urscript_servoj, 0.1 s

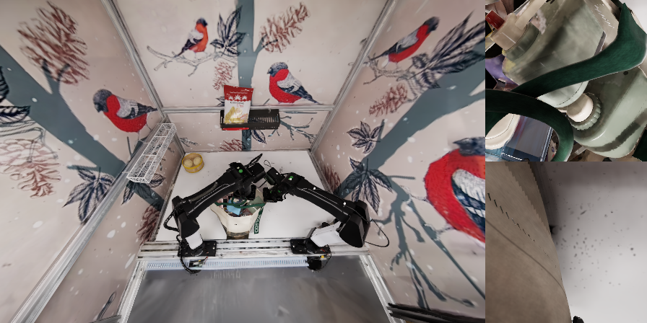R joints 44 83 71 -61 -9 43, 205 -73 167, 9 31 -95, 5 -95 -31, 9. L joints -56 98 104 -88 -3 -46, 192 40 236, 12 -7 -99, -17 -98 5, 41. Camera -120 59 884, 65 -1 -76, -2 -100 0
servoj([0.7724, 1.4410, 1.2321, -1.0608, -0.1547, 0.7557]) # right
rq_move(230) # right
servoj([-0.9801, 1.7084, 1.8178, -1.5347, -0.0544, -0.7979]) # left
rq_move(141) # left

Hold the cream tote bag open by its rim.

servoj([0.7712, 1.4391, 1.2306, -1.0438, -0.1767, 0.7429]) # right
rq_move(245) # right
servoj([-0.9807, 1.7006, 1.7957, -1.5140, -0.0610, -0.8151]) # left
rq_move(144) # left
